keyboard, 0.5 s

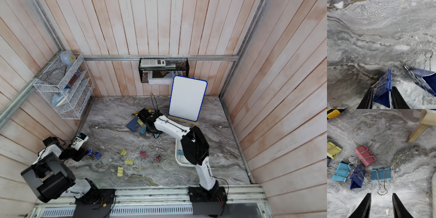R -46 801 476, 7 92 39, 99 -2 -14, 36. L -487 841 345, 25 85 46, 90 -2 -44, 26. Camera 895, 0 78 63, 100 0 0

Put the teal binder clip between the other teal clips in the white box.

L> d3 r15 s2 z24
